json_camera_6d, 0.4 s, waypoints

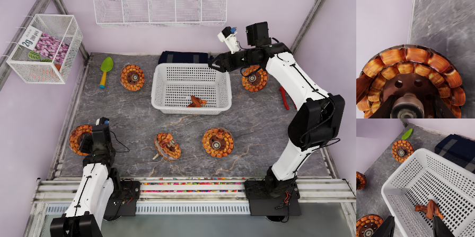R 141 -210 827, -73 -2 68, 64 -34 69, 44. L -371 94 889, -66 -16 73, 68 29 68, 42. Camera 872, -2 -51 -86
{"right": {"position": [0.141, -0.210, 0.827], "rotation": [-0.221, -0.940, -0.260, 0.642, -0.341, 0.687], "gripper": 0.044}, "left": {"position": [-0.371, 0.094, 0.889], "rotation": [0.321, -0.944, 0.080, 0.677, 0.288, 0.677], "gripper": 0.042}}

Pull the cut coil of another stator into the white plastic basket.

{"right": {"position": [0.141, -0.210, 0.827], "rotation": [-0.221, -0.940, -0.261, 0.642, -0.341, 0.687], "gripper": 0.043}, "left": {"position": [-0.372, 0.089, 0.886], "rotation": [0.318, -0.945, 0.074, 0.674, 0.280, 0.684], "gripper": 0.000}}
